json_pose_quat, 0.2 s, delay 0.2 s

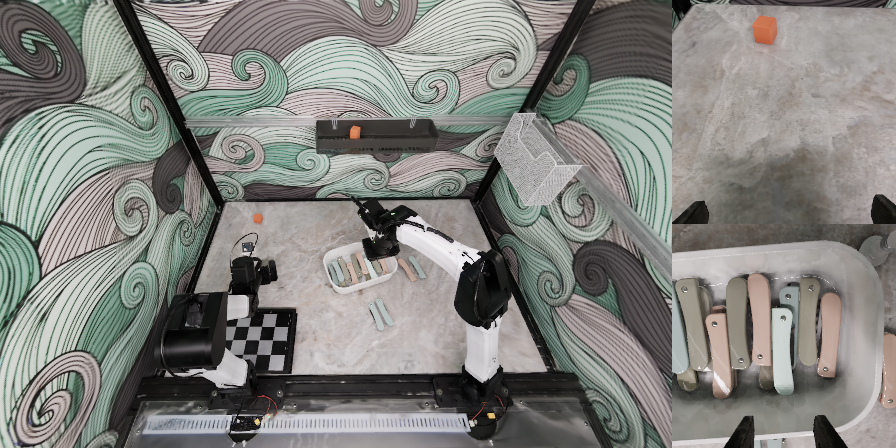R 369 -69 128, 24 5 -97, 24 -97 0, 35. L 379 332 63, 85 9 -52, 11 -99 1, 93. Camera -125 58 876, 64 0 -76, -1 -100 -1
{"right": {"position": [0.369, -0.069, 0.128], "rotation": [0.013, -0.985, -0.122, -0.122], "gripper": 0.035}, "left": {"position": [0.379, 0.332, 0.063], "rotation": [0.022, -0.870, -0.053, -0.490], "gripper": 0.093}}

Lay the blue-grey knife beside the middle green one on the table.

{"right": {"position": [0.356, -0.070, 0.052], "rotation": [0.000, -0.992, -0.125, 0.006]}}
